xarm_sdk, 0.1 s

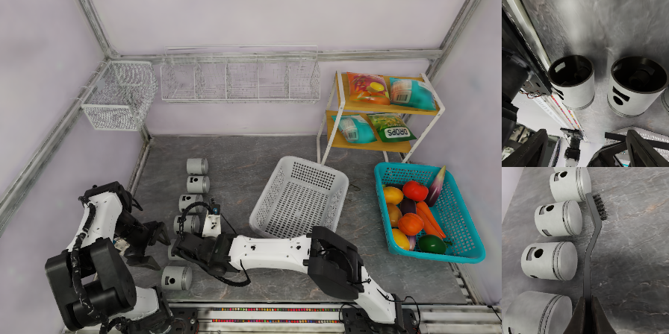R 228 190 92, 70 25 -67, 7 -96 -28, 8. L 150 312 123, -19 -42 -88, 98 -11 -16, 74. Camera -120 39 852, 63 2 -78, 1 -100 -2
right.set_servo_cartesian([227.9, 190.5, 92.3, -157.3, -43.2, -11.6])
right.set_gripper_position(75)
left.set_servo_cartesian([150.4, 311.7, 122.8, -169.9, 26.0, 87.9])
left.set_gripper_position(679)

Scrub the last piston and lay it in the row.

right.set_servo_cartesian([226.6, 188.0, 85.1, -159.5, -43.4, -11.1])
right.set_gripper_position(0)
left.set_servo_cartesian([166.3, 331.8, 136.3, -174.2, 20.9, 73.5])
left.set_gripper_position(675)
